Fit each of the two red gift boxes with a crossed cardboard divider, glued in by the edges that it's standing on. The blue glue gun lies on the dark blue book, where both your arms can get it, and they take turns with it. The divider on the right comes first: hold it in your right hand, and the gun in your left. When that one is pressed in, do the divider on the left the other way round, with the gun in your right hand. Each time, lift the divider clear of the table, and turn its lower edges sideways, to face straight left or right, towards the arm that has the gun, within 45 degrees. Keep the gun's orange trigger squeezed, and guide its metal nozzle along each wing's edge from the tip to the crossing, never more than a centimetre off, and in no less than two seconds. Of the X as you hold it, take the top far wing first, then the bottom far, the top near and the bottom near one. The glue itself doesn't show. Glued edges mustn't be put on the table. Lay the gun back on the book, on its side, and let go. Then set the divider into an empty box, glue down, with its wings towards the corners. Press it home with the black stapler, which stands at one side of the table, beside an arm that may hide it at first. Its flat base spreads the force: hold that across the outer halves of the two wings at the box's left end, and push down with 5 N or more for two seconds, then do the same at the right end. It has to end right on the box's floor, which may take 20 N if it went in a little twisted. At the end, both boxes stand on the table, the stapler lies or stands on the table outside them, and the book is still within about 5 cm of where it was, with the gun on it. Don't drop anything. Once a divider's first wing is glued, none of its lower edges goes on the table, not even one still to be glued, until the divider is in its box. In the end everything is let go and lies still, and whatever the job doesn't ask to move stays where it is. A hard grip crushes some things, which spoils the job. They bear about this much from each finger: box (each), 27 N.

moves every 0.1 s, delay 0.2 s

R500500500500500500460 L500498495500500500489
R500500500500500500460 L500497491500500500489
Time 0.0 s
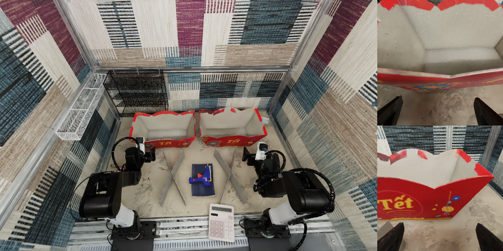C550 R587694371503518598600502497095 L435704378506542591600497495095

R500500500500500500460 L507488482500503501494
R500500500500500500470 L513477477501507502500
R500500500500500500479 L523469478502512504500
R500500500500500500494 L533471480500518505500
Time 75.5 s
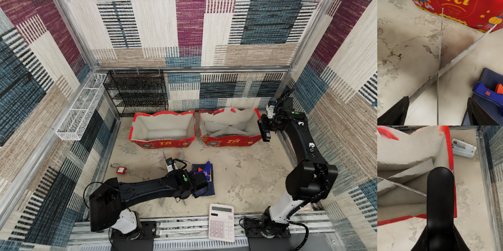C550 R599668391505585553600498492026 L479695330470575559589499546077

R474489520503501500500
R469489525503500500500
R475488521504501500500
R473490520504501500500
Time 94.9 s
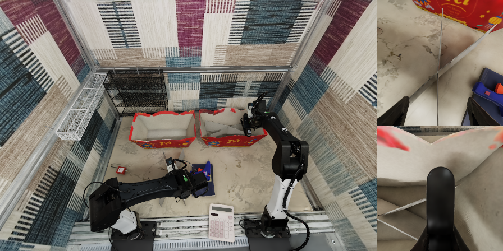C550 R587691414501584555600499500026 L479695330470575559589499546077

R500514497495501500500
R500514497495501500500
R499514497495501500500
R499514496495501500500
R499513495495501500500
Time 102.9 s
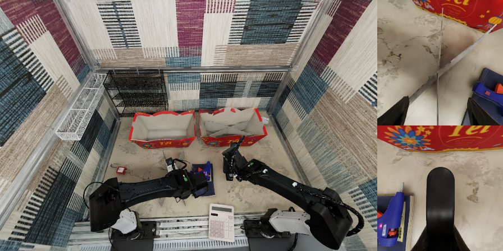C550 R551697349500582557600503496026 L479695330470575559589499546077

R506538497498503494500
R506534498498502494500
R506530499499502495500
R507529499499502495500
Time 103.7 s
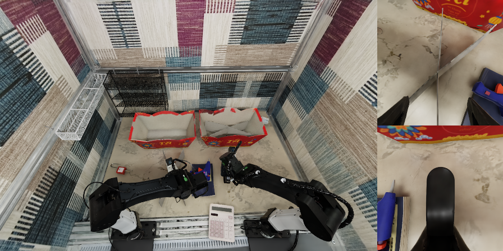C550 R549707350501582557600504493026 L479695330470575559589499546077

R509528496498501493500
R510525496498501493500
R510521496498501493500
R510520495498501493500
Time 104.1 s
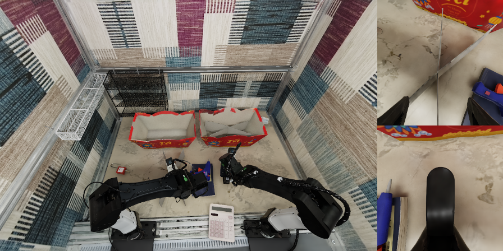C550 R549710350500582557600504493026 L479695330470575559589499546077

R510520495497501493500
R511520495497501493500
R509518494497501494500
R507511496498501496500
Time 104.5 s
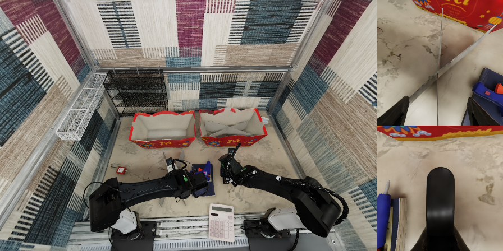C550 R550711350502582557600503492026 L479695330470575559589499546077

R503503499
hold
hold
R499500500500499500540
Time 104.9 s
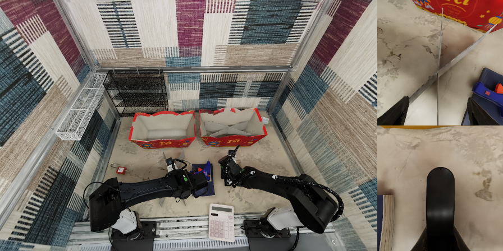C550 R552715349506583555600499491026 L479695330470575559589499546077

R499500500500499500540
R500501498499499500540
R501503497498499499519
R501503496498499499511
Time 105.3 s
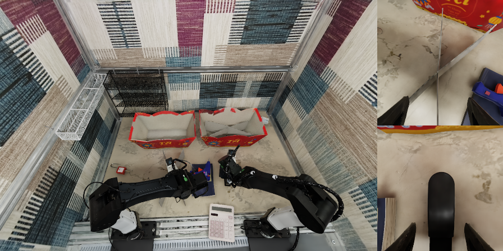C550 R551714350506582557600500491068 L479695330470575559589499546077

R501503496
R501503496
R501503497
R501503497
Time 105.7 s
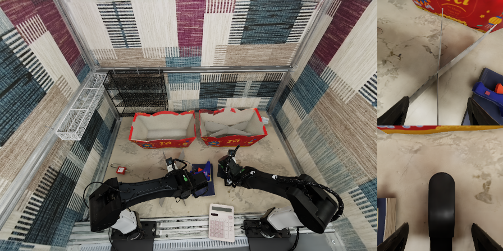C550 R551714350506582557600500491083 L479695330470575559589499546077

R501502497
R500502498
R500502498
hold
hold
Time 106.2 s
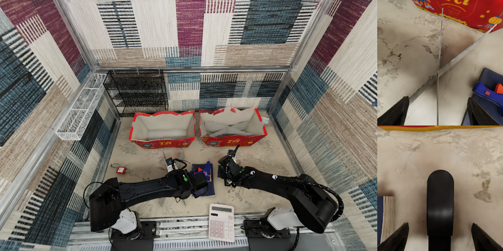C550 R552715349506583556600499491083 L479695330470575559589499546077

R499496498 L500500500500500500460
R499491497 L500500500500500500460
R499478495 L500500500500500500467
R498465496 L500500500500500500488
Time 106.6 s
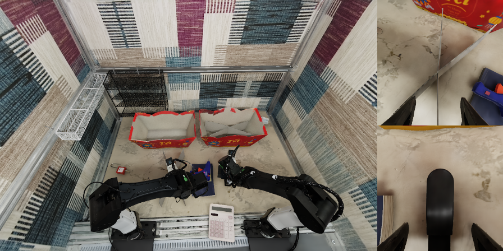C550 R552715349506583556600498491083 L479695330470575559589499546060

R496454496502501503500 L500500500500500500494
R497451494502502503500
R495459492499497500500
R492466491497492498500
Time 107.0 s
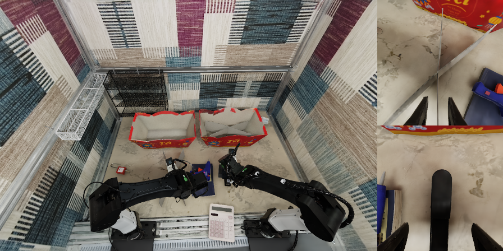C550 R551706347505583555600498494083 L479695330470575559589499546027

R486477495495485496500
R480484497494480495500
R476489499493476495500
R473493500493474495500
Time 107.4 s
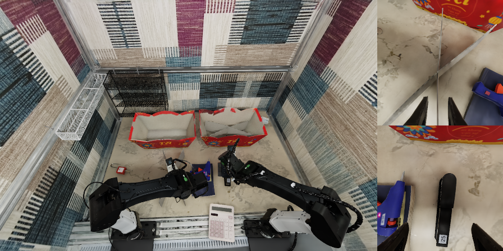C550 R548697345502584554600496502083 L479695330470575559589499546027

R472494500493473496500
R471494501494472497500
R470493501494472497500
R470494502495471497500
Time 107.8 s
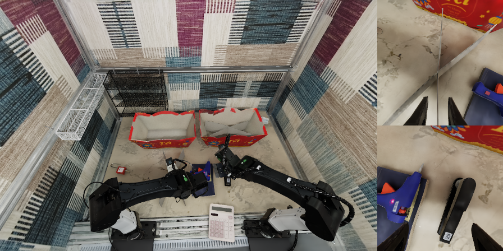C550 R542697345496588547597492523083 L479695330470575559589499546027

R470496501495471498500
R470497501495471498500
R470498500495471498500
R469498501495471498500
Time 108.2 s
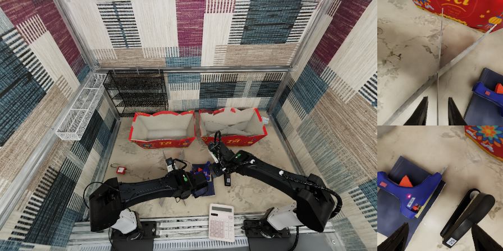C550 R533697346488592538585490551083 L479695330470575559589499546027

R470498500495471499500
R470498499494471499500
R471498498494471499500
R471498498494471499500
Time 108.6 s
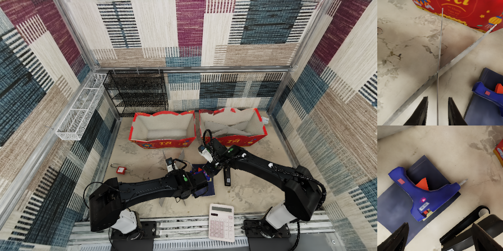C550 R525698347482594528568491573083 L479695330470575559589499546027

R472499497494470499500
R473499496494470499500
R478503495495476500500
R484507494496482501500
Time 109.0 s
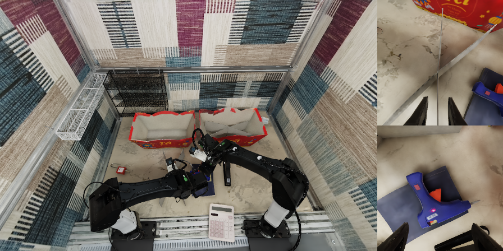C550 R517699348478596518546494589083 L479695330470575559589499546027

R489509494496488501500
R490508496497491501500
R490506498497493502500
R490504499498495503500
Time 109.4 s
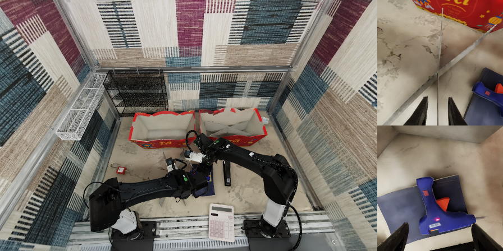C550 R513702347478597511530496595083 L479695330470575559589499546027

R490504501499497503500
R490504501500498504500
R492505501499499503500
R493504500499499503500
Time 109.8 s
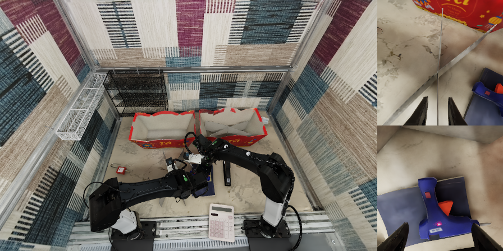C550 R512705347478597509526497597083 L479695330470575559589499546027

R495504498498499502500
R496503497498499502500
R497503497497499502500
R497503497497499501500
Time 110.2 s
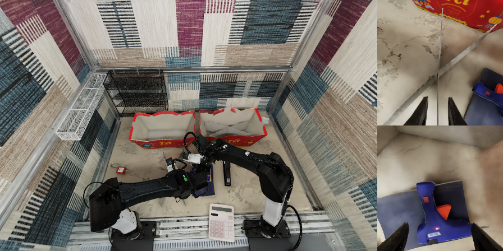C550 R511705348477597510526496597083 L479695330470575559589499546027

R498503497
R499502498
hold
hold
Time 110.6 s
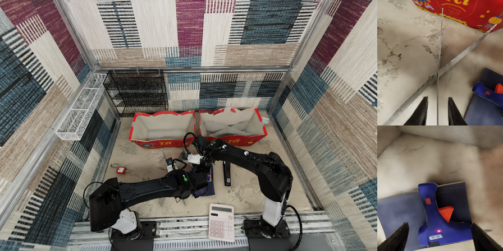C550 R511706347476597508525498597083 L479695330470575559589499546027

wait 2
R499503500 L500504500500499500500
R499507500 L500508499
R498515500501499500500 L500515499500498501500
R497522499 L499521498
R497520499 L499521498
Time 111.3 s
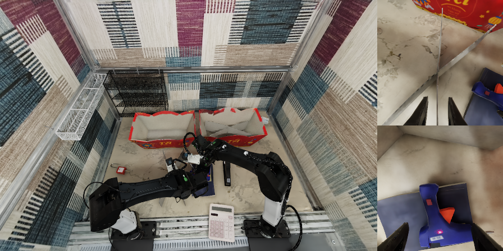C550 R510706347475597508525499597083 L479696330470575560589498546027

R496517501 L500519499
R495513503 L501516500
R496513502 L501516500
R497514501 L500516500
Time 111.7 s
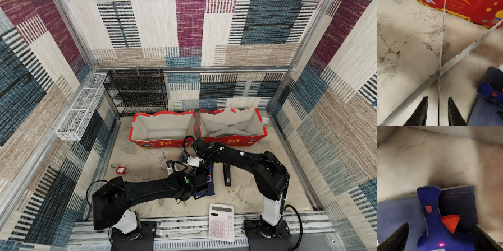C550 R510712346476597507524499597083 L479700329469575559588500547027

R498511500 L500513500
R498510501 L500512500
R498510501 L499512500
R499512501 L499513499
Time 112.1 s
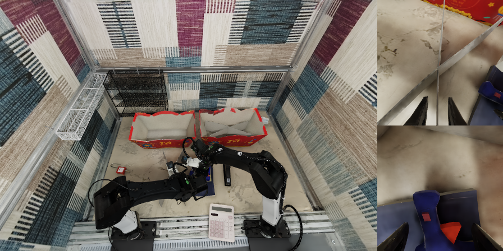C550 R509715347475597507524499597083 L479703329469575559588499547027

R500510500 L498512499
R500507499 L499509499
R500504500 L499507499
R500503500 L498506499
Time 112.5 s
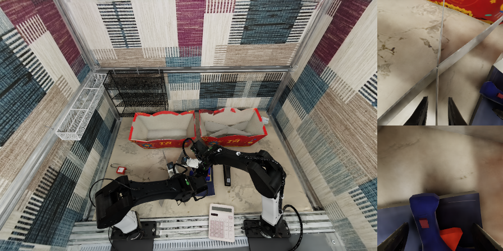C550 R509717347475597508524499597083 L479705329469575559588499547027

R500503499 L498506499
R500503499 L498506499
R500503499 L498505499
R501502500 L499503500
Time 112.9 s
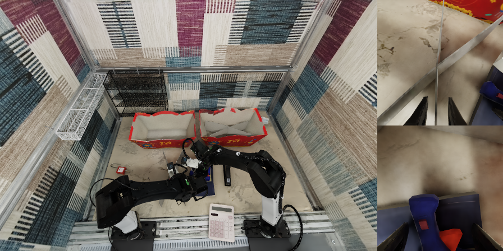C550 R508718347475596508524498597083 L480706330469575559588499547027

R501502501
hold
R501500501500501499460 L499500500500500500473
R501500501500501499460 L499499500500500500473
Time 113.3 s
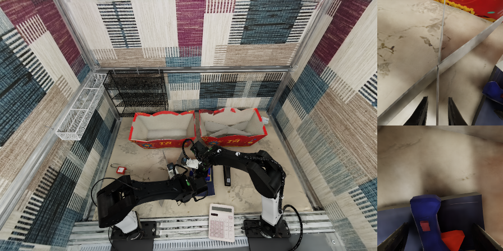C550 R508718347475597508523498597083 L479707329469575559588500548027

R501499501501501499460 L499499500500500500491
R501499501501501499460
R501499502501501499460
R502500503501501499460
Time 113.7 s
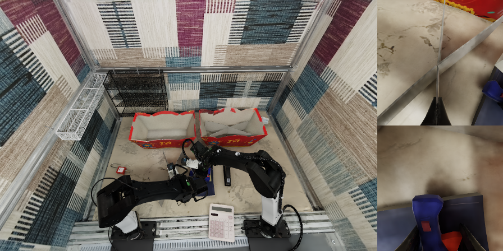C550 R508718346475597507523499597047 L479707329469575559588499548002

R502500503501501499461
R502500503501501499461
R502500503501501499461
R502500503
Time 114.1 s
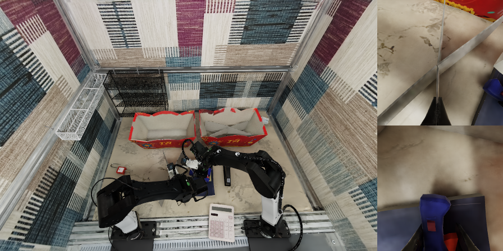C550 R508718346475597507523499597040 L479707329469575559588499548002

R501499502
R501500502
R501500502
R501500502
R501500502
R501500502
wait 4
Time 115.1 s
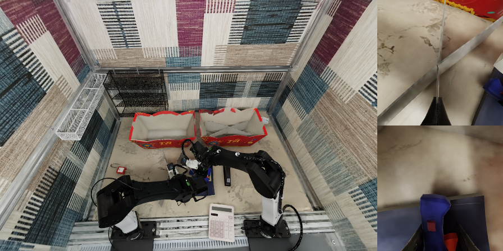C550 R508718346475597508523498597040 L479707329469575559588499548002

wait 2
R500495499
R500490499
R503479499
R504468498
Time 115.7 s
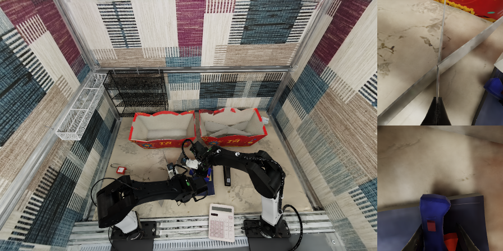C550 R508718347476597509524497597040 L479707329469575559588499548002

R509457500500496503490 L500495500
R513447503503493505490 L500491500
R510450502504492507490 L501491500
R509451500507486507490 L502479501
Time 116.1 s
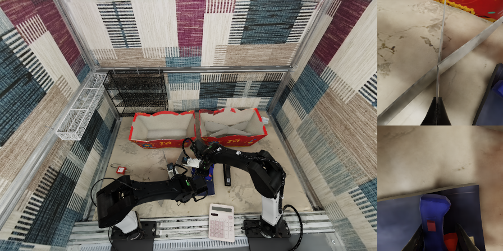C550 R512715347482598508524496597040 L479706329468575559588500548002

R509454498509480507490 L504468502
R511455497511476507490 L508459501499499493499
R513454497512473507490 L509456499496498488499
R513457494513472507490 L508462496493498483499
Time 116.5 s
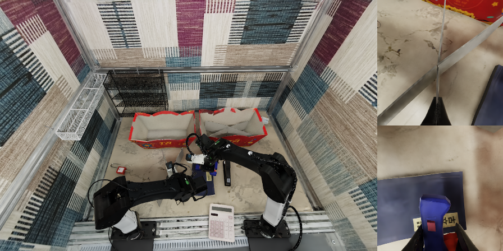C550 R517704349479597512514490599040 L478701329468575559588500548002

R512461492512471506490 L508468495491498480499
R510463489512471505490 L509471495490499478499
R508463488512470506490 L512471496490500476499
R505464486512470506490 L514468499491500474499
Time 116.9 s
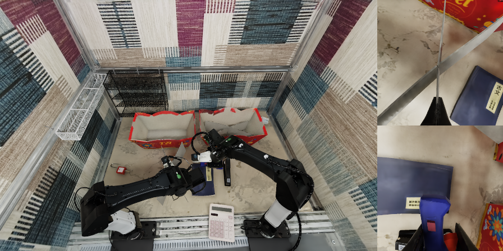C550 R523694350474595520492478597040 L480689328480581555585487551002

R504464484512470506490 L515465501492500473499
R500465482513470506490 L515461504494501472499
R498467481513470506490 L516458505495501471499
R496468480514471506490 L515455506497501471499
